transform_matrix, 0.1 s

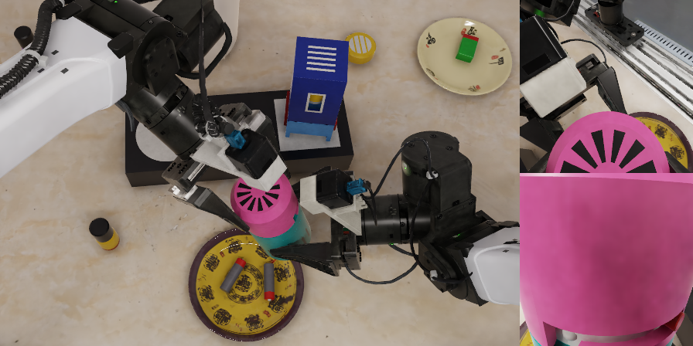R 220 -43 125, 4 97 -25, 100 -4 0, 66. L 226 -12 199, -45 -68 -59, -78 62 -12, 66. Camera 3 -2 745, 41 -2 -91, -1 -100 2
right matrix: 0.007 0.999 0.045 0.220 0.254 -0.045 0.966 -0.043 0.967 0.004 -0.254 0.125; gripper: 0.066
left matrix: -0.441 -0.779 -0.445 0.226 -0.405 0.615 -0.676 -0.012 0.801 -0.118 -0.587 0.199; gripper: 0.066

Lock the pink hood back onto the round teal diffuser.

right matrix: 0.023 1.000 0.006 0.211 0.255 -0.012 0.967 -0.044 0.967 -0.021 -0.255 0.120; gripper: 0.024
left matrix: -0.415 -0.773 -0.480 0.215 -0.385 0.627 -0.677 -0.009 0.824 -0.097 -0.558 0.209; gripper: 0.025
